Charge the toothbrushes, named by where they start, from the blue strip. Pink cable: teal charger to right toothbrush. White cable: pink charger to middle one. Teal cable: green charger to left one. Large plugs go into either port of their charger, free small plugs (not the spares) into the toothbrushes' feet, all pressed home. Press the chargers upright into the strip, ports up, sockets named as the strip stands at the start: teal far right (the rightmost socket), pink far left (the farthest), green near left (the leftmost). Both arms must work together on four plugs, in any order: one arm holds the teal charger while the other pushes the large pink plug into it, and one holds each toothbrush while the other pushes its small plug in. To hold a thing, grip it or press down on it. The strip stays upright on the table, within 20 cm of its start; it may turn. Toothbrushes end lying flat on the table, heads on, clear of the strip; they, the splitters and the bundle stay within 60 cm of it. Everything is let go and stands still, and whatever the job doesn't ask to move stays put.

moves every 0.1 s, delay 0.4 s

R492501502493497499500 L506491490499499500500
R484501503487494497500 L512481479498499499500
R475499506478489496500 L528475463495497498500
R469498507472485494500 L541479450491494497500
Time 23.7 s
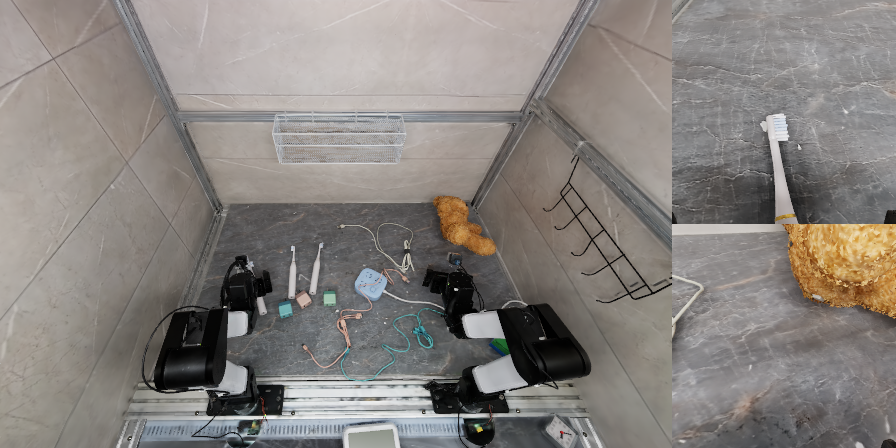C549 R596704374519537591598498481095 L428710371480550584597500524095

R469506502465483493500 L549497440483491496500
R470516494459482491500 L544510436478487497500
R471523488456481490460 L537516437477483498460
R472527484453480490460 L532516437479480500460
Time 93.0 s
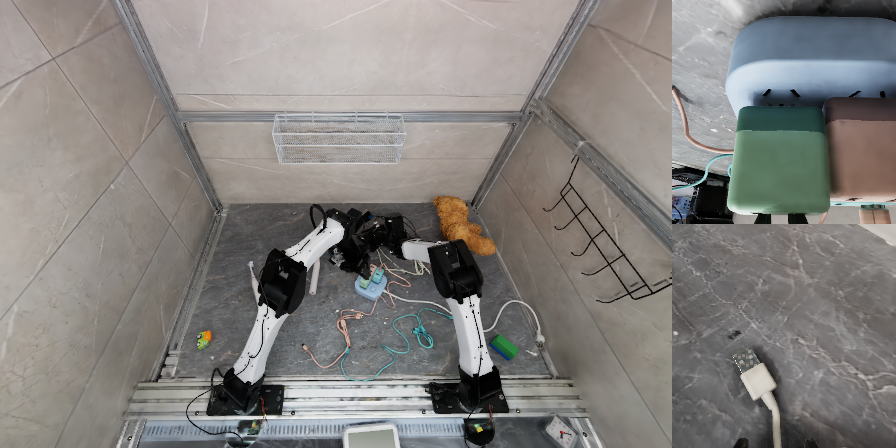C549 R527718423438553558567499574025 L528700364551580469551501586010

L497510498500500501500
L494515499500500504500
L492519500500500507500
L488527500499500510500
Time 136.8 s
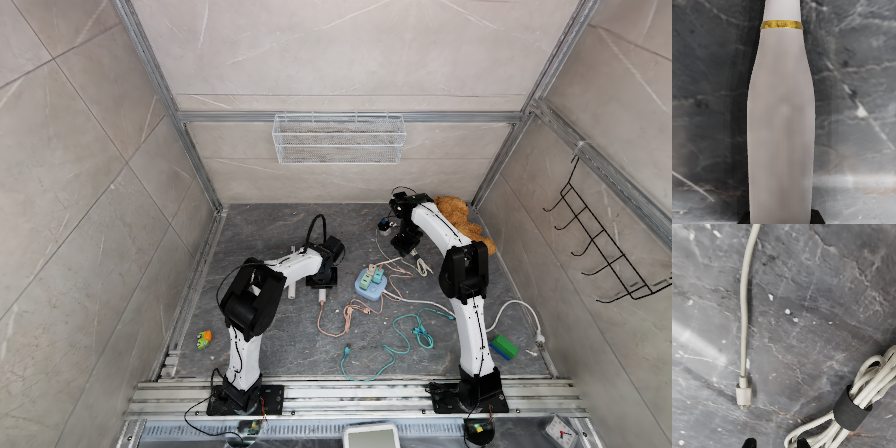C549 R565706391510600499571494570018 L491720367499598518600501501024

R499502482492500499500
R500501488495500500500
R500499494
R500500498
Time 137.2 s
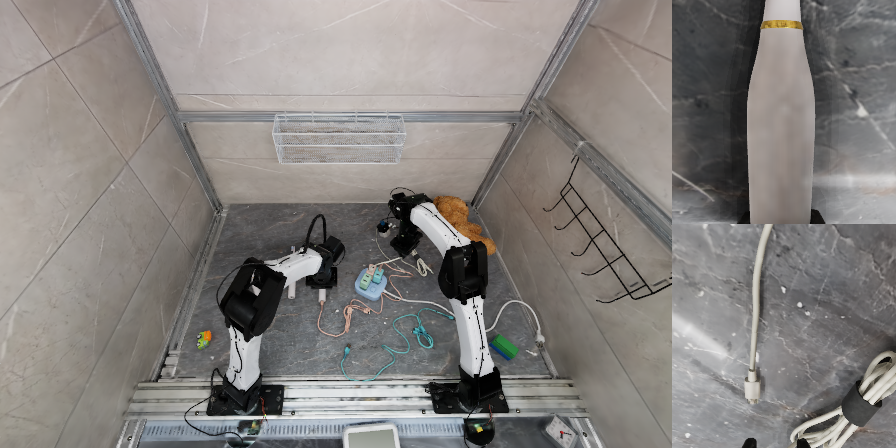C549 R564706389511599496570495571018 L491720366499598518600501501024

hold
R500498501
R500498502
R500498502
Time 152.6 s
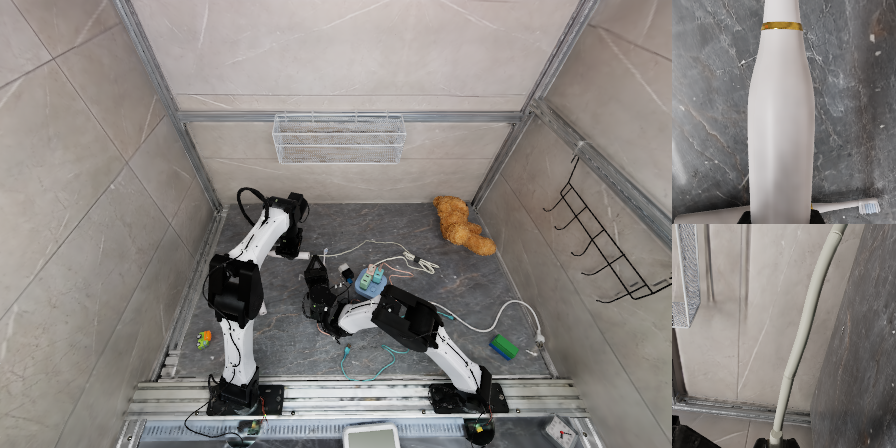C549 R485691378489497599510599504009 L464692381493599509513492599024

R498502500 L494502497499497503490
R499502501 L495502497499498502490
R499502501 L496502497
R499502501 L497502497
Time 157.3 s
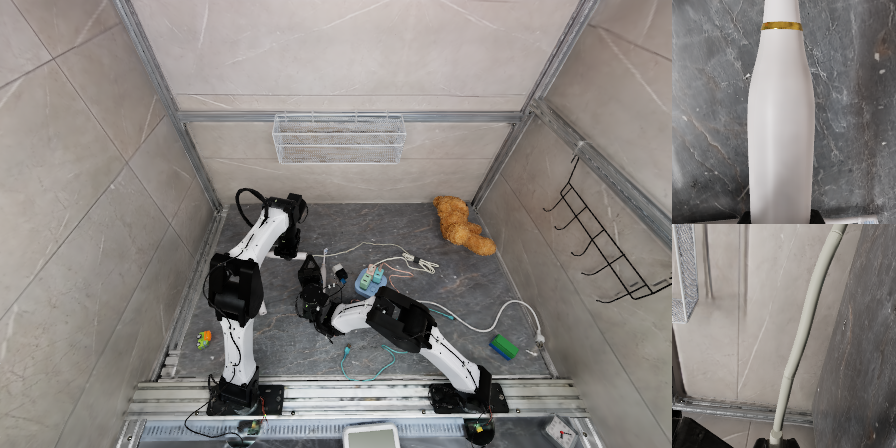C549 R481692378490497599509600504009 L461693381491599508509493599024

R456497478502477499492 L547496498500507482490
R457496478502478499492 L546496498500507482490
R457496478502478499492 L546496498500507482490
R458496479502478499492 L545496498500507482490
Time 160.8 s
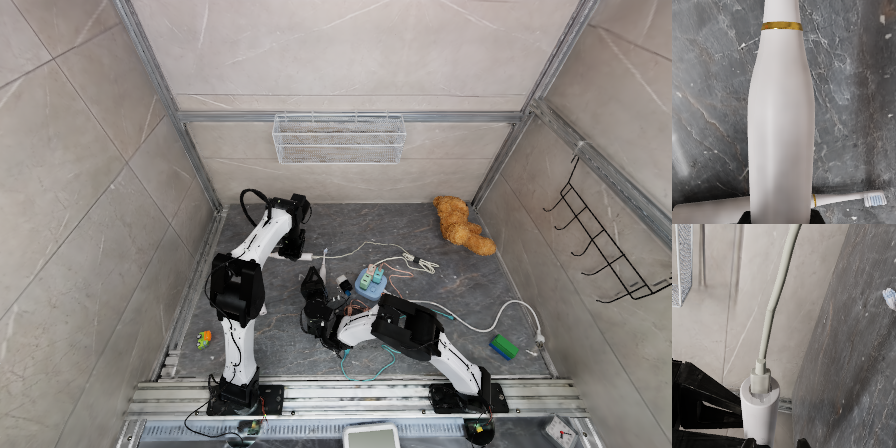C549 R485692367487501599521598502019 L466694380496600508515493599024

R542485485497486457500 L479541532501542512490
R543488484496484457500 L479546532501543512490
R544492484495483457500 L479546527501534511490
R544496483494481457500 L479543522501525510490
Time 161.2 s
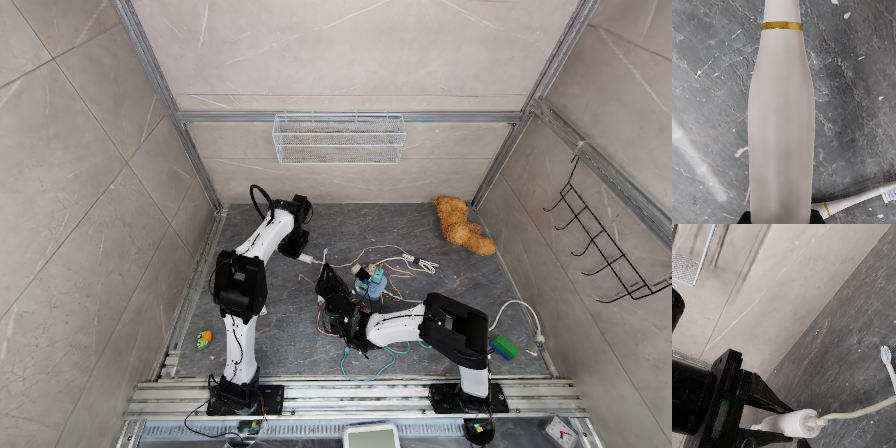C549 R497679361478507597551586505019 L467698385495599511546493589024

R544501483493479457500 L479535516501514508490
R545506482492477457500 L480530513502506507490
R545510480492474458500 L479524511502501506490
R545511479491471460500 L479521509501499506490
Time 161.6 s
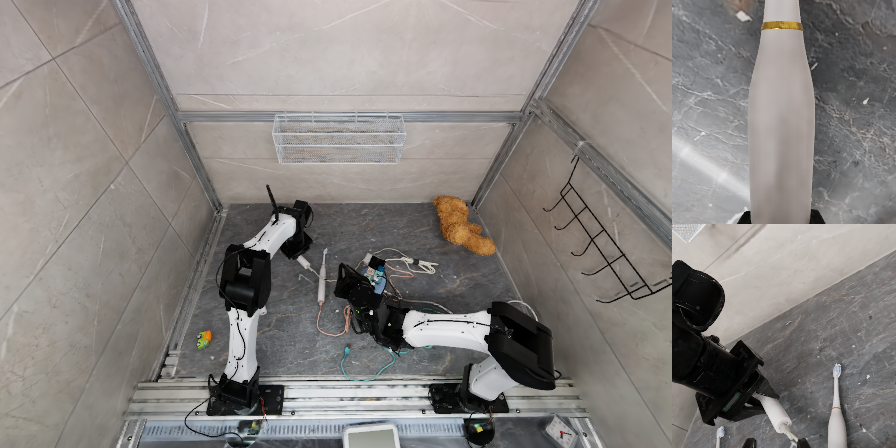C549 R510671357469520593578562513019 L467710391495599513577496564024

R543509479491467464500 L479516508501498506490
R541504479491464468500 L478514507500497506490
R539502478492460474500 L478513505500497506490
R536503476492456478500 L478513505500497506490
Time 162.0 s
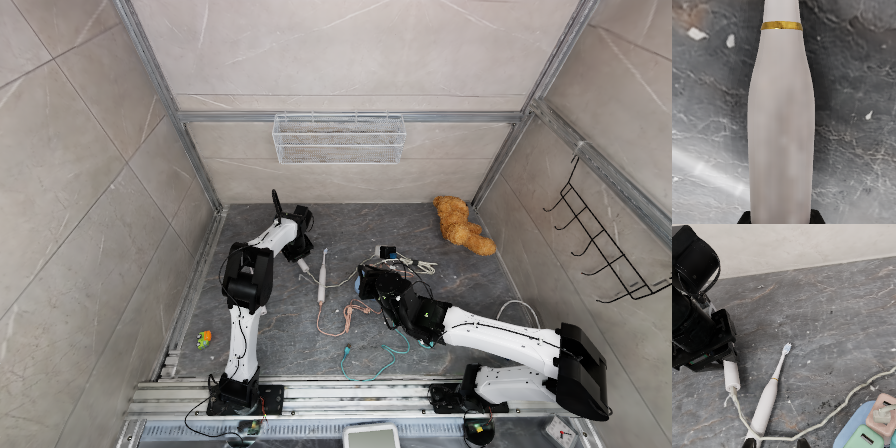C549 R523669353462539584591530528019 L467716392495599514583496555024

R534506476494453486500 L478513505500496506490
R531507476496450492500 L480511504499497505490
R526510479500448502500 L487507502500498504490
R520511482504448511500 L495502501
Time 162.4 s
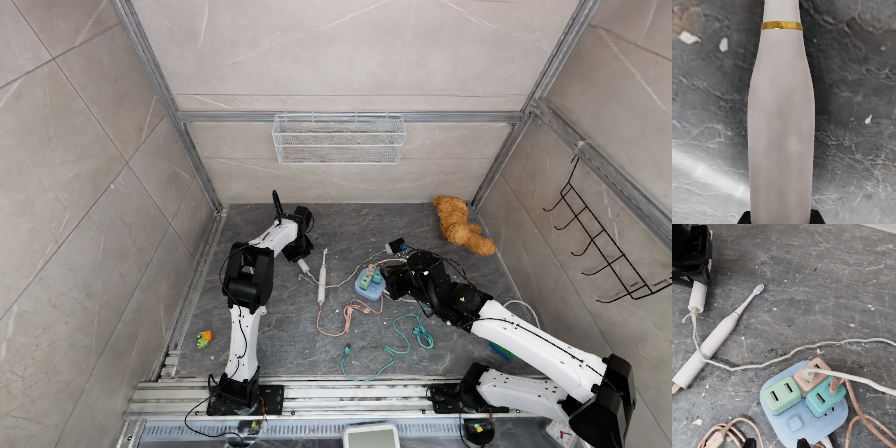C549 R539670352455560567586507551019 L467717393495599515584496554024

R513515490512452521500
R508513497519458529500
R501508501522468529500
R498506501521477525500 L500500498
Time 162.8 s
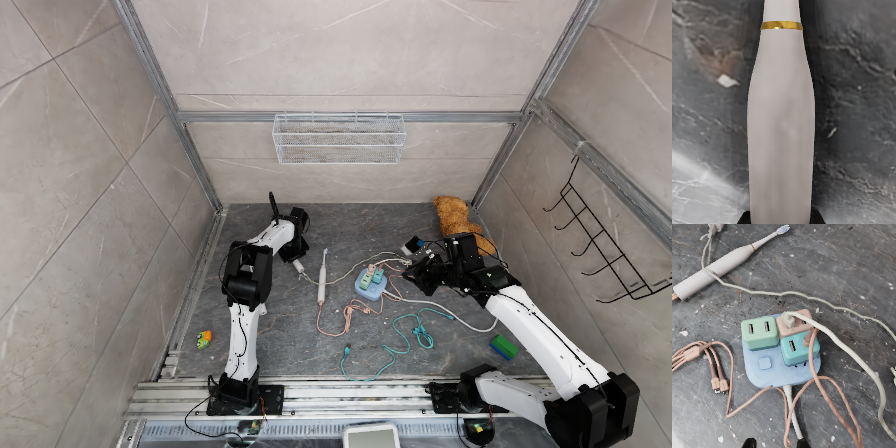C549 R554674352441570542562505578019 L462720394491599515582499557024

R494496498518485518500 L500500498
R495489497514491513500
R497489495509495509500
R499492494504498506500
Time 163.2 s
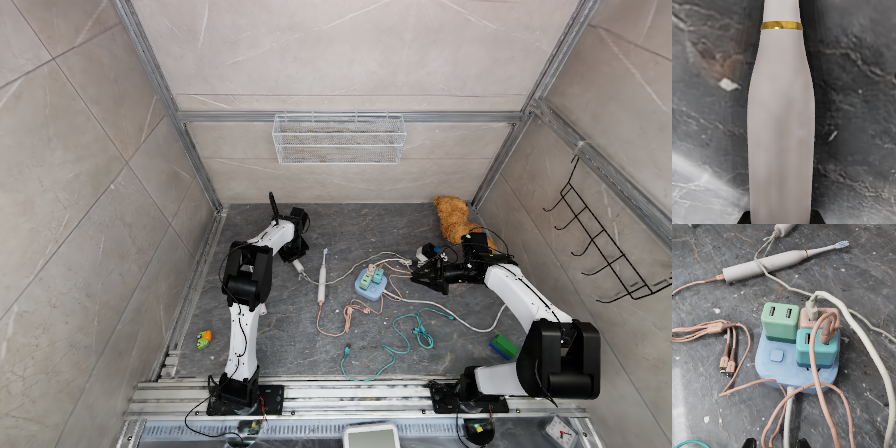C549 R560684355418553522532510594019 L462720394491598515582499557024

R499495494502499505500
R500496494501500504500
R500497495500500504500
R500496496
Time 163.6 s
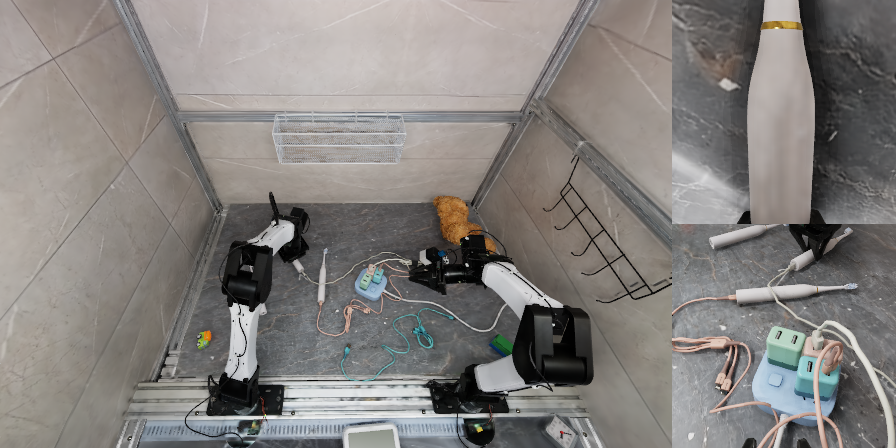C549 R558683355411542519521500598019 L462720394490598515582499557024

R500495498
R500496498
hold
hold
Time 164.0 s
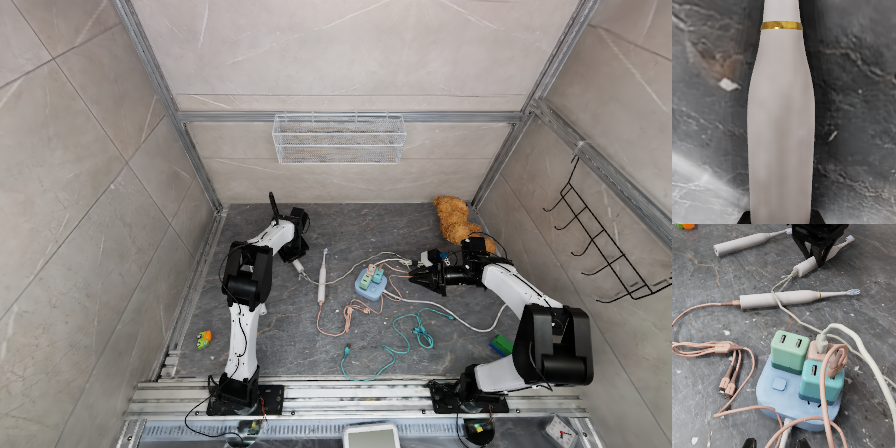C549 R558683355410539519521501598019 L462720394490598515582499557024

hold
hold
hold
hold
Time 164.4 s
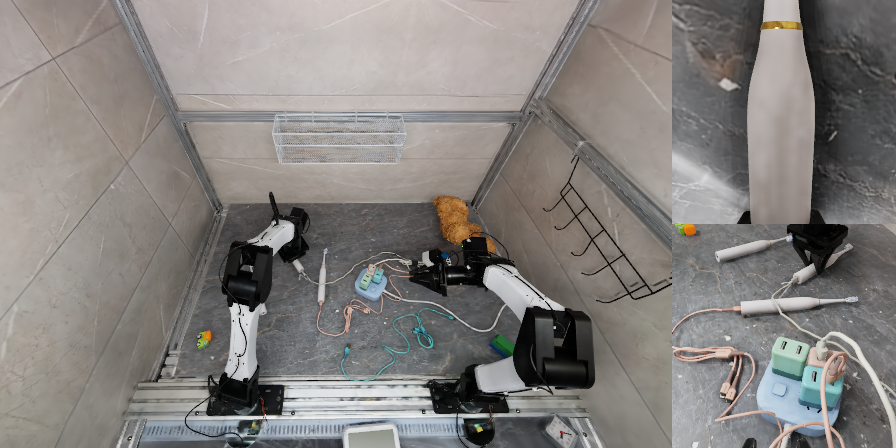C549 R558681354409537519521500598019 L462720394490598515582499557024

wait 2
L500500499499500500523
L500500499499500500523
L500500500500500500520
hold
L502499500
L503498501
L504486499
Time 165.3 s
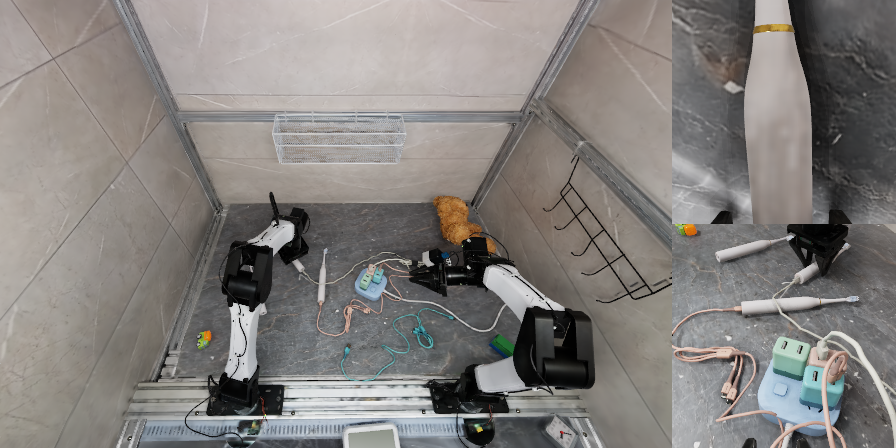C549 R558681354409538519521500598019 L461720394489598515582501557045

L505474497
L509465488502502498500
L513457481506504497500
L524456462512510496500
L533459447517515495500
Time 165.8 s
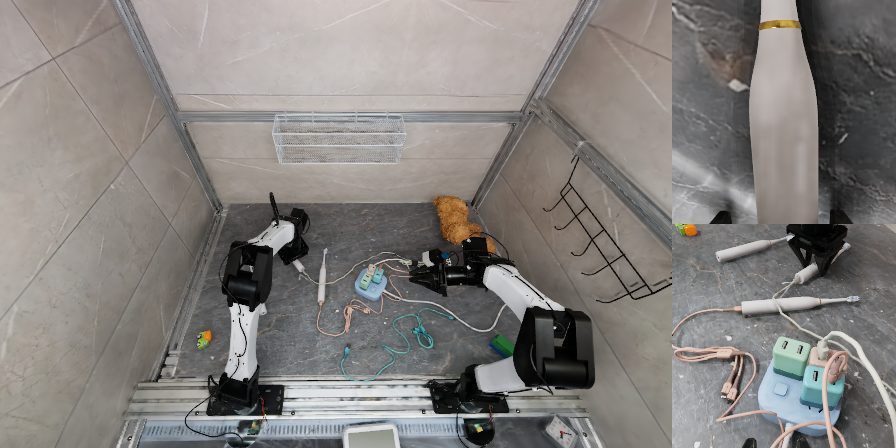C549 R558681354409538519521500598019 L461720394489598514582501557045

L539467442521519494500
L541471448524519493500
L540476453525519493477
L540478455526518493477
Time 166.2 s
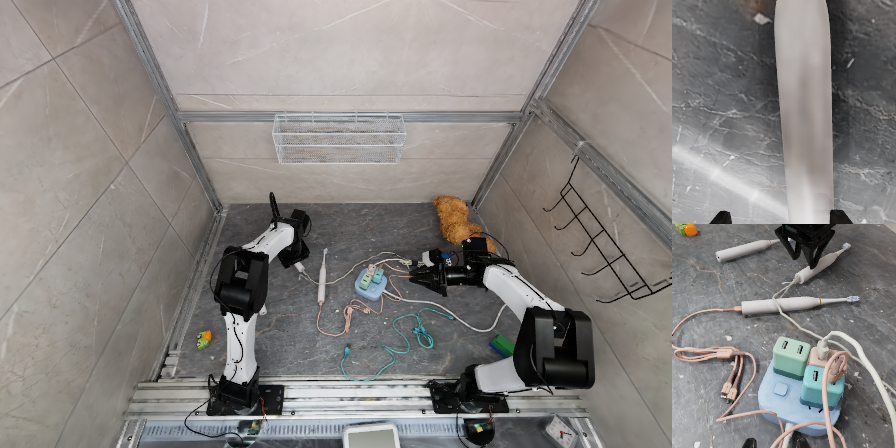C549 R558681354409538519521500598019 L463714387489598515584501554045

L540480453526517493487
L540481452525516492500
L539482451525515491500
L538483450524513490500
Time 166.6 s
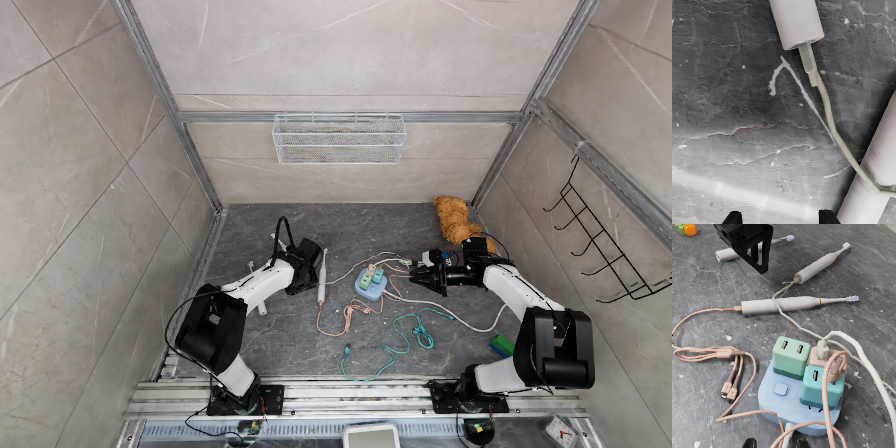C549 R558681354409538519521500598019 L476708358500595532595490530029

L537485448523512490500
L536486448523511489500
L535490448523511489500
L533493448523510488500
